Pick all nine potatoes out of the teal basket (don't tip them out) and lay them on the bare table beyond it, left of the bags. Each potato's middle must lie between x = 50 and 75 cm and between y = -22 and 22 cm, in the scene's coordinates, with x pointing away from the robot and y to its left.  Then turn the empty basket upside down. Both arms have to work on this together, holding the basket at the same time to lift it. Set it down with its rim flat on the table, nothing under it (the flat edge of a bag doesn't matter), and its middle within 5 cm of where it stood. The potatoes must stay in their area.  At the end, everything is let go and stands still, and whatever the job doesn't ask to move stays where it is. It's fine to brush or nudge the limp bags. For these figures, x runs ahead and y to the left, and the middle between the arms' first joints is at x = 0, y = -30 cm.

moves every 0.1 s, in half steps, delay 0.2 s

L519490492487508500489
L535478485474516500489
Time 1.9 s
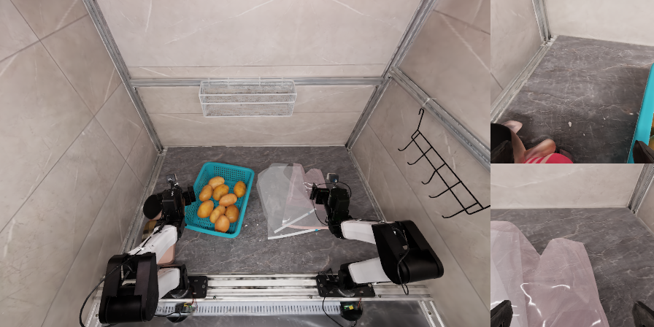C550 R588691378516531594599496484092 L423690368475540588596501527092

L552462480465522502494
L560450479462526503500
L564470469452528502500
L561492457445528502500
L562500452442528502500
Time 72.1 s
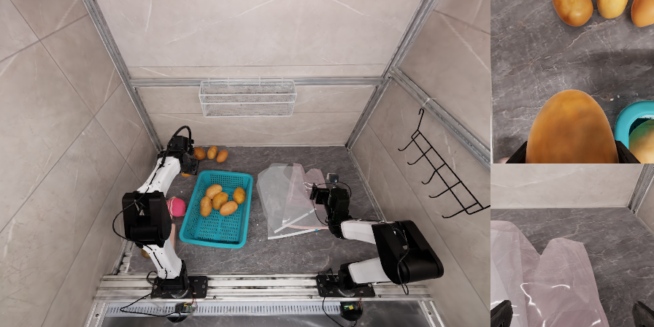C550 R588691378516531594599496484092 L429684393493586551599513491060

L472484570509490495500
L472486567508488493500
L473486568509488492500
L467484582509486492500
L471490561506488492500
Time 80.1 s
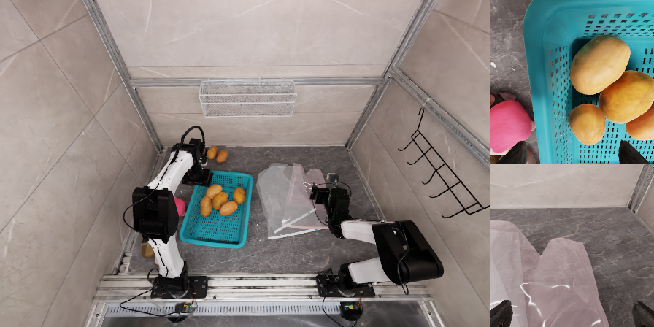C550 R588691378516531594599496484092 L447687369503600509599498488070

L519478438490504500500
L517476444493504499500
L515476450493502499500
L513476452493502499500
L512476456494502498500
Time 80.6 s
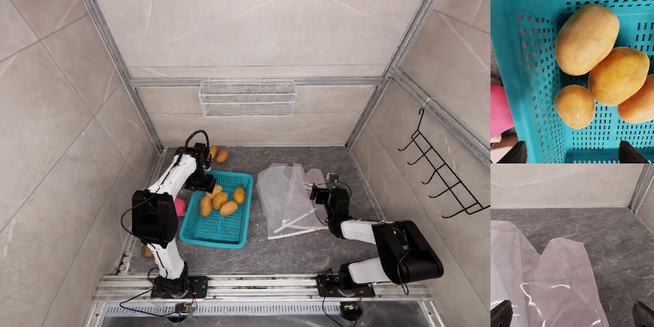C550 R588691378516531594599496484092 L451688362502600504599498486070

L511478455494502498500
L511478452494502498500
L508476458
L506474464
L505474468
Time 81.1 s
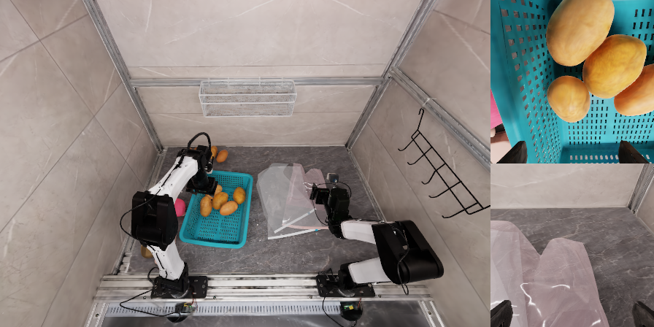C550 R588691378516531594599496484092 L453688359502600502599498485070

L504474470
L503478474
L502486481
L500496490
hold
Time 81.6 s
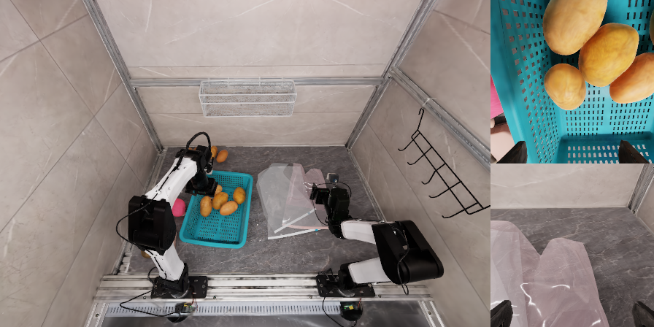C550 R588691378516531594599496484092 L453684355503600502599497485070

hold
L502502504
L502502504
L502502504
L500502503
L499502504
L499502504
L500502503
hold
L526504500504516498495
L551506497508532496495
L573506495512544494500
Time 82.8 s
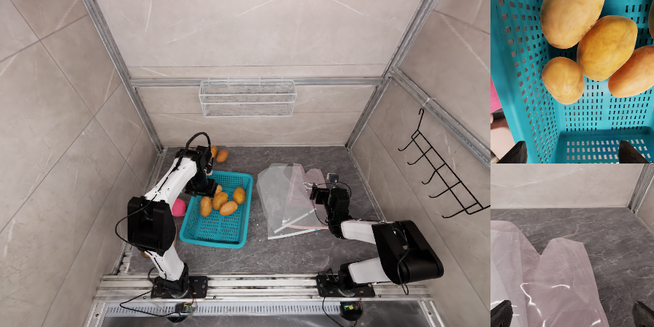C550 R588691378516531594599496484092 L453684354503600501599497484069

L582504494513550493500
L581500499518552491500
L578500502520552491500
L567518506522554489500
L559534509520554488500
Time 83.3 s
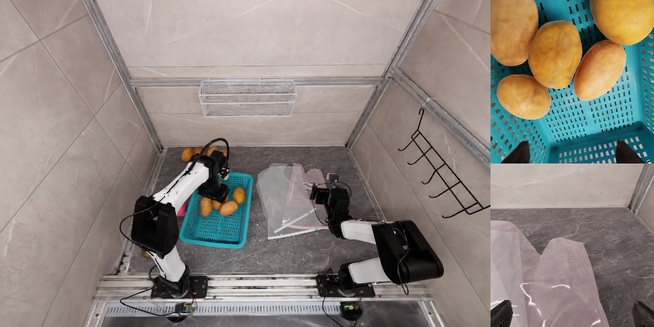C550 R588691378516531594599496484092 L467688352507600504589496455066

L540554517519544489500
L531564522518534491500
L523562526516524493500
L521558528513516493500
L521552528511512493500
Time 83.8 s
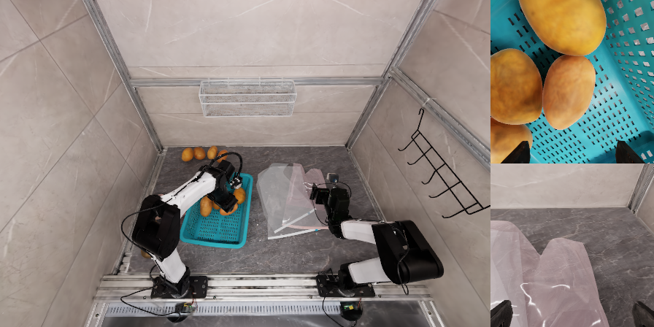C550 R588691378516531594599496484092 L473699352512599507576496435066

L520550524507508495500
L516544518505506497500
L514536514505506497500
L511530512505504497500
L510528510503504497500
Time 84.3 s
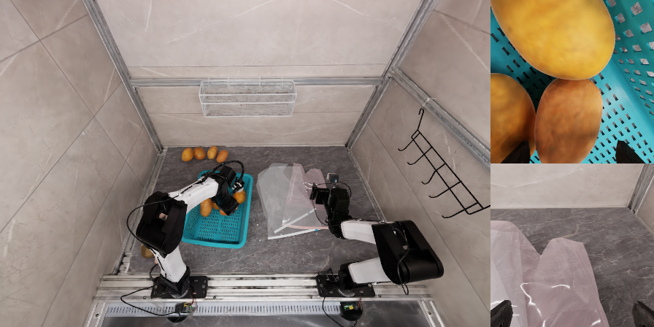C550 R588691378516531594599496484092 L474707354513599509574496433066

L508526509
L508528509
L505530507
L503526505
L502520504502504501495
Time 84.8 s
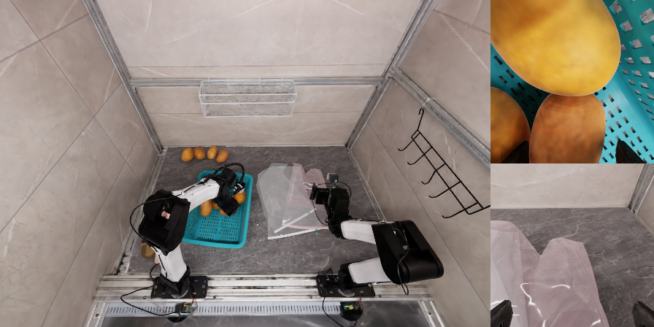C550 R588691378516531594599496484092 L475711355515598510574496433066

L502514504502504501495
L502512504502504501492
L502512501502504501492
L502512501502504501492
L502512501500502500492
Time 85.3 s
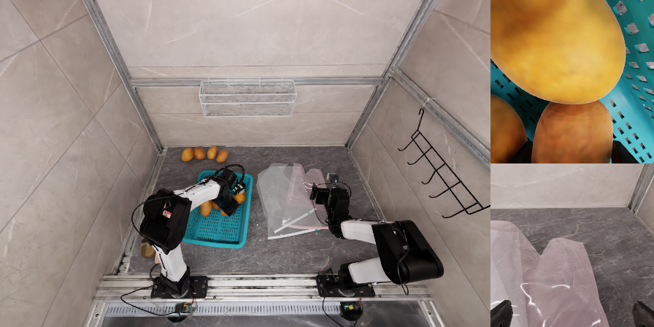C550 R588691378516531594599496484092 L475712356515598511574496432056

L502510501500502500492
L502510501500502500492
L502510501500502500495
L502510501500502500495
L502510501500502500506
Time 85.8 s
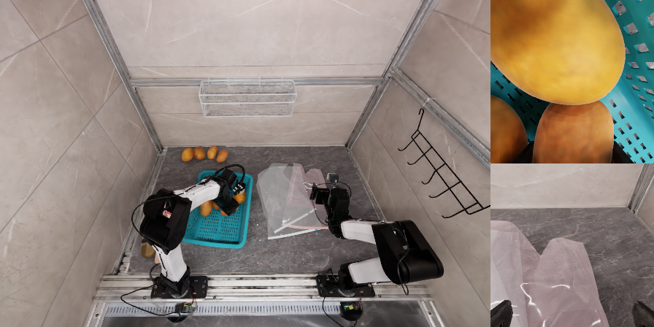C550 R588691378516531594599496484092 L475712356515598511573496432052

L502510501
L502510501
L502510501
L502510501
L502510501
L502510501
L502510501
L500476500
L498440499
L497394497502496501500
L498352499506492499500
L496324505514486499500
L490318502514478499500
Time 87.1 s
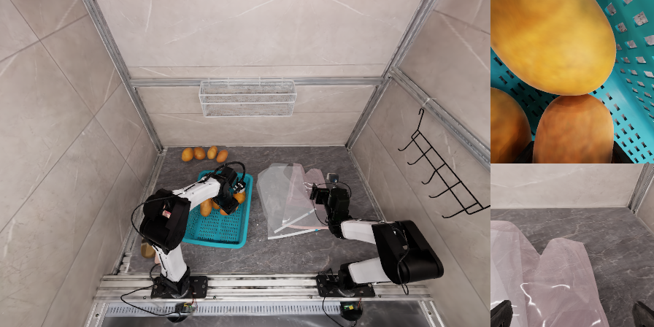C550 R588691378516531594599496484092 L476707356514599509573496431053

L481344526513472500500
L476370552510470503500
L475418570507472503500
L471466580503472505500
L468498577501474506500
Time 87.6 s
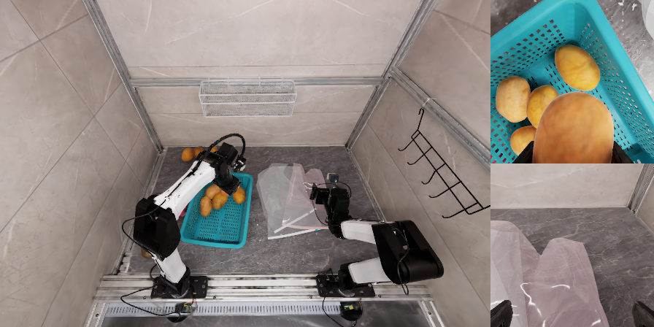C550 R588691378516531594599496484092 L478677364517596524579502438053

L474500554499480504500
L481488562506482502500
L483482571510482500500
L484486590514480499500
L481492572510482500500
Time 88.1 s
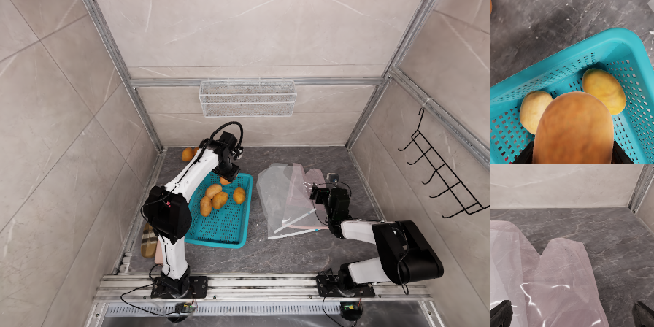C550 R588691378516531594599496484092 L477677379511596527585505448053

L481494572510480500500
L483488581513480500500
L485486595515478497500
L481488572511482499500
L477498566508480499500
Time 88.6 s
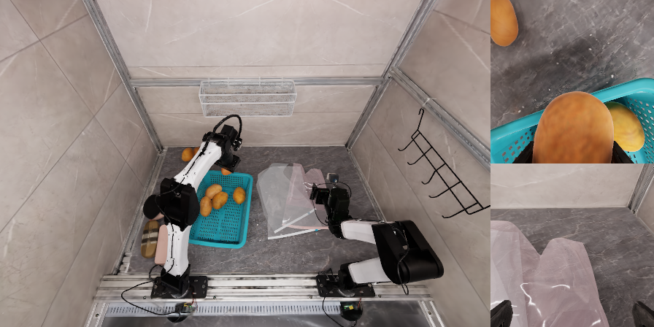C550 R588691378516531594599496484092 L477680395509594533589507455053

L477502569510480500500
L481504587513478500500
L478504565509480502500
L475518557507480501500
L474532548506480502500
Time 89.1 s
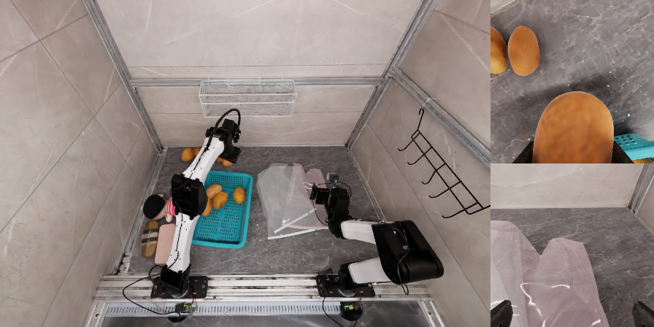C550 R588691378516531594599496484092 L477683408507592539592509462053

L475540562510478500500
L479528555511480499500
L479538548514480499500
L481542539517478498500
L483546540520478498500
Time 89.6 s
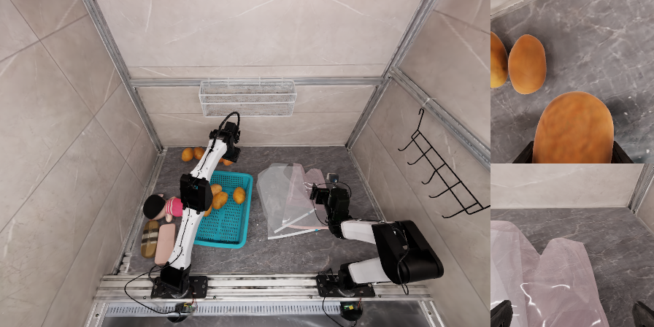C550 R588691378516531594599496484092 L476694416503592539595510470053

L486506543525480497500
L493472551532484495500
L495464547531488494500
L492474535525490495500
L492470529522490495500
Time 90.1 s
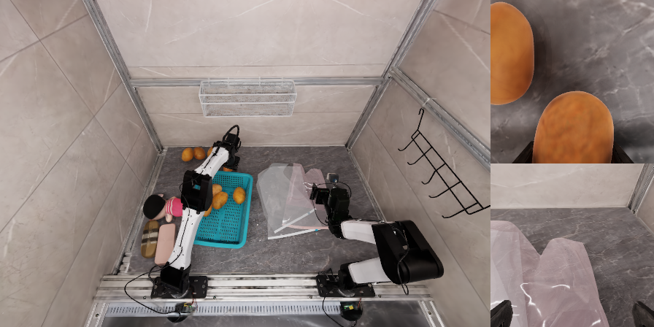C550 R588691378516531594599496484092 L474712418498592539597512477053

L493466528521490496500
L494472526518492497500
L493478525515492497500
L491484524515492497500
L492490522513492497500
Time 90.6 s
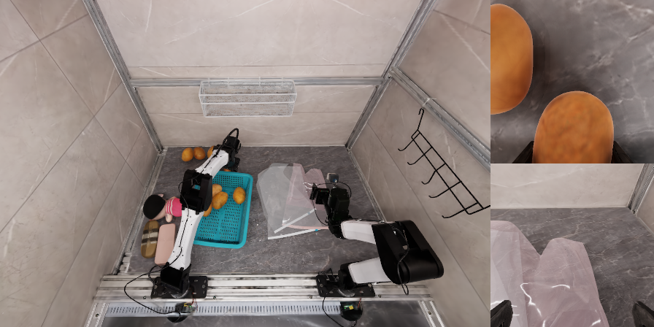C550 R588691378516531594599496484092 L474714419498590543597512479053

L492496522513492497500
L494496521511492499500
L493496518510494498500
L492496517510494498500
L492496517508494499500
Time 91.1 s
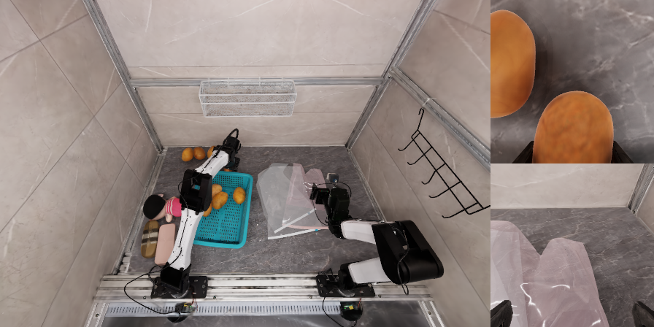C550 R588691378516531594599496484092 L474714420498589545597512480053

L493496515507494498500
L493496515507494498500
L492496517507494498500
L493496515507494498500
L493496515507494498500
L493496515507494498517
L493496515507494498517
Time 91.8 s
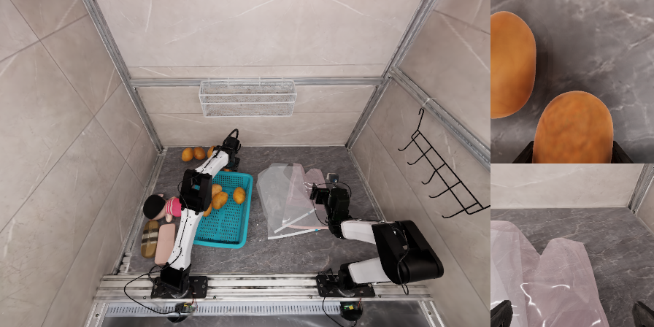C550 R588691378516531594599496484092 L474714420498589545597512480053

L493496512506494499511
L491498505
L490500502
L490502500
L494480495
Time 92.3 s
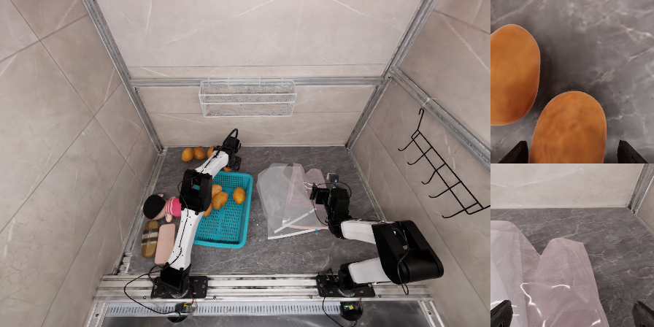C550 R588691378516531594599496484092 L475714422498587549598511483068

L497456487
L502414478
L504370473
L506332461495504506507
L508352465498504506507
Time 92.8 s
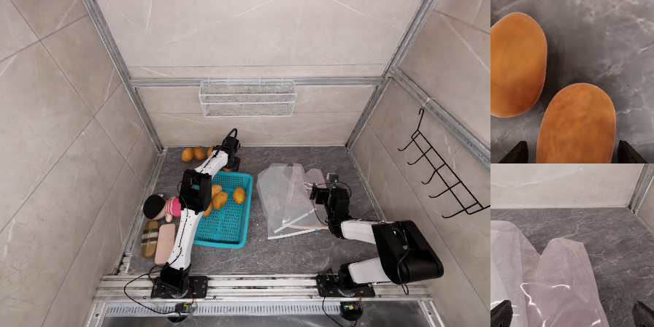C550 R588691378516531594599496484092 L473713421496589546598513484068

L504352447491506511500
L504408413479508516500
L503432392471510520500
L502464380467510522500
L498464375470510522500
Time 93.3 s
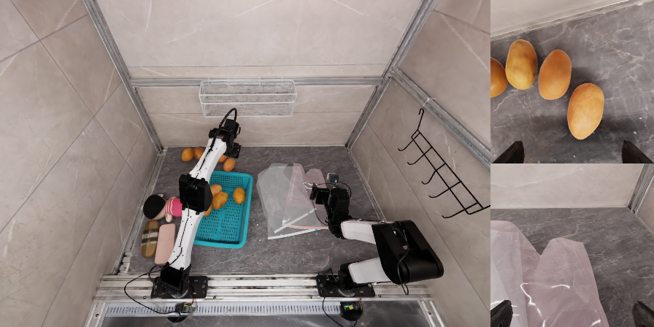C550 R588691378516531594599496484092 L473687418494588548597515484075

L496450378479510519500
L496438381485510516500
L498432391491508514500
L499442396493508512500
L499456393489506514500
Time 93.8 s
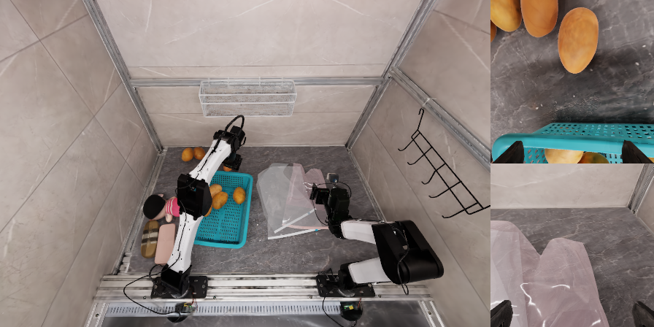C550 R588691378516531594599496484092 L473685396483594529594524474075

L497464392489506514500
L496466394489506514500
L493466394489506514500
L493464420494504511500
L493466432495504509500
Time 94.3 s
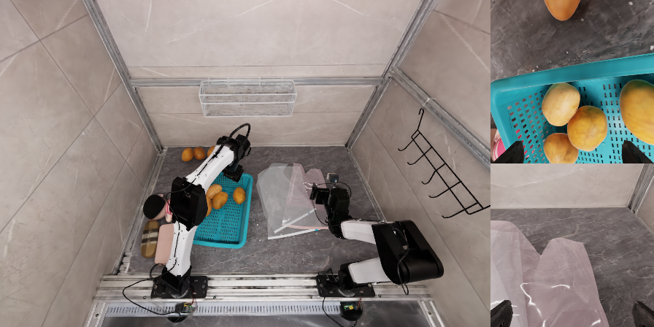C550 R588691378516531594599496484092 L473684380477595521590529469075

L491472438495502509500
L491476438494502508500
L492474442495502506500
L493470448496504505500
L494468454498504506500
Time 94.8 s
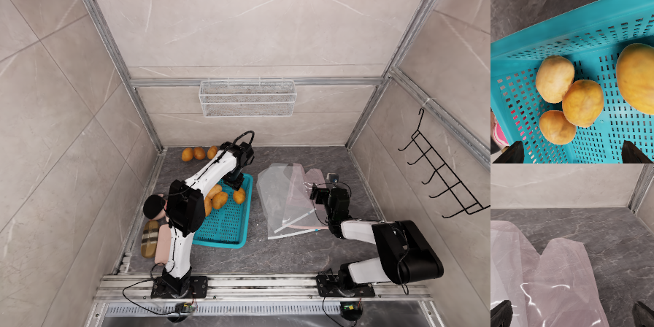C550 R588691378516531594599496484092 L473685370472594517588533466075

L492468455498504506500
L491470457496502505500
L491472457496502505500
L490470458
L492468462
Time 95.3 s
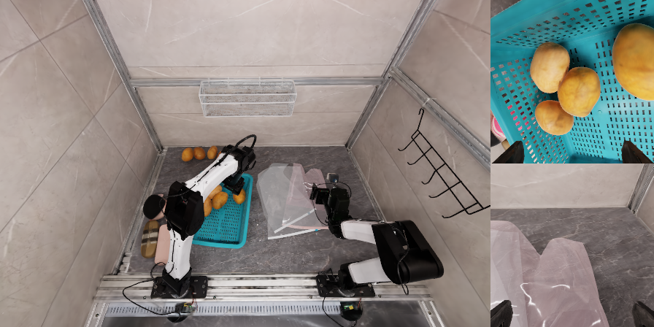C550 R588691378516531594599496484092 L473685366470594516587534464075

L492466468
L493466474
L492468475
L492472478
L494484485
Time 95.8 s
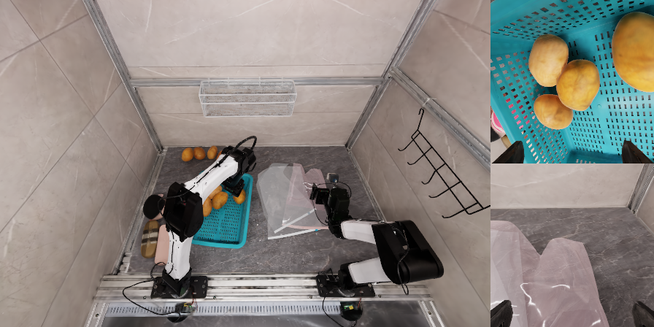C550 R588691378516531594599496484092 L473684363469594515587534464075

L496496492
L500506497
L500506500
L502506501
L502504504
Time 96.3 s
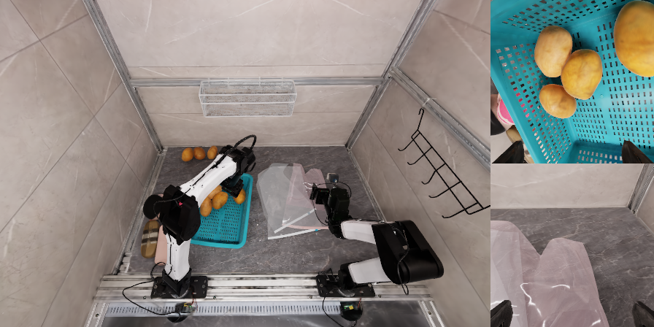C550 R588691378516531594599496484092 L472680361469594515586535463075

L502504504
L502504504
L502504504
L502504504
L502504504
L503502503
L502502504
L502502504
L502502504
L502502504
L503502503
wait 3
L497528503
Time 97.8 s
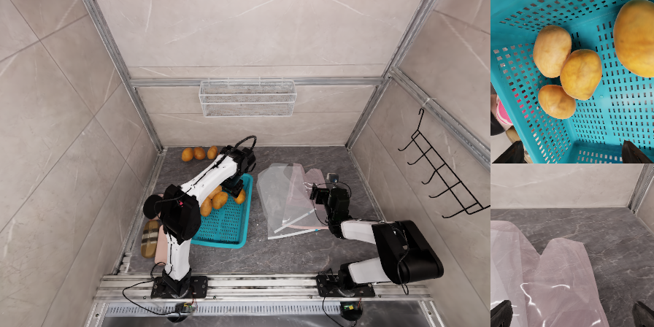C550 R588691378516531594599496484092 L472681361468594515586535463075

L493558505
L489586504
L493562502
L491558511
L488564518505502497500
L479580514
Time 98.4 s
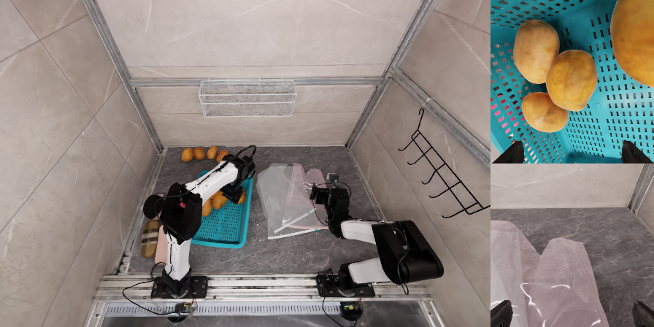C550 R588691378516531594599496484092 L472692360468594514586535462075

L483560512
L486552517
L486546517
L481546511
L479544506
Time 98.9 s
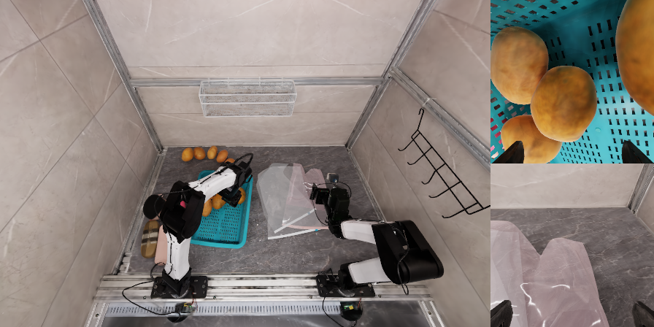C550 R588691378516531594599496484092 L470703362469594515586534463075

L482536506
L485530503
L485528503
L483528499
L484530497
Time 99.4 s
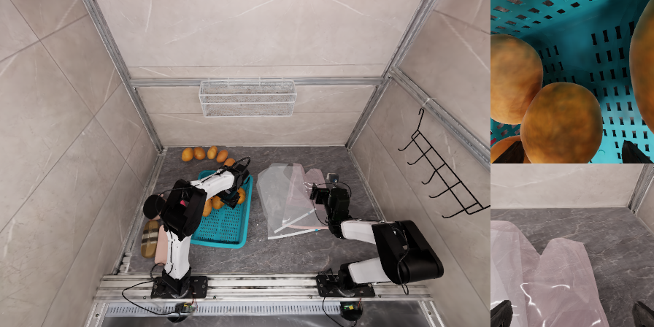C550 R588691378516531594599496484092 L468709364469594516586535463075

L485532496
L488530493494500501495
L490526490493500499495
L493524487491500498492
L497524485491500498492
